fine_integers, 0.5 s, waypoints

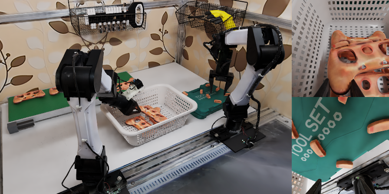R 151 -347 110, -9 13 -99, -72 -69 -3, 53. L 256 21 76, 8 -75 -66, -100 -9 -2, 28. Camera -474 383 634, 74 -42 -52, -49 -87 -1
15098,-34742,11031,-28057,11882,2037,5295,25617,2072,7584,18009,-16654,8386,2811

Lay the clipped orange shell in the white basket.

14543,-35056,10531,-28222,11959,2149,5262,25663,2090,7612,17970,-16741,8450,0
